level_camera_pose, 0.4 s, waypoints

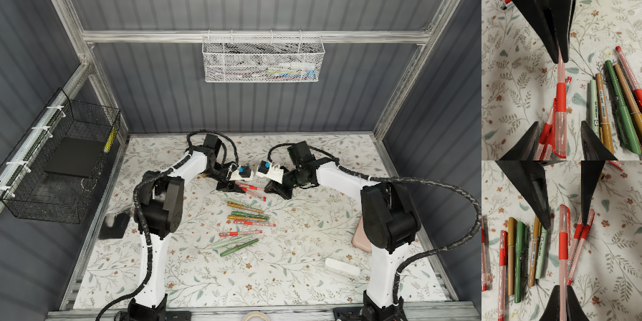R 91 796 534, -66 73 15, 23 0 97, 8. L 4 802 556, 75 66 -2, -23 23 -95, 45. Camera 877, -1 77 64, 100 1 0
R523699384434573515523500597008 L501701389575566498477523405045

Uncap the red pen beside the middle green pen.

R523700384434574515523501597000 L501701389575566498477523405000
